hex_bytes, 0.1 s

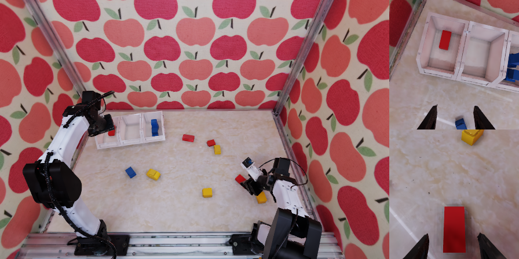R 228 815 378, -43 77 48, 75 0 66, 59. L -413 669 566, -13 87 47, 93 -5 36, 46. Camera 873, -1 77 64, 100 1 0

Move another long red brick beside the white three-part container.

7DA7FE85B7F37FA7FF62E80A8027EA7F5816801812
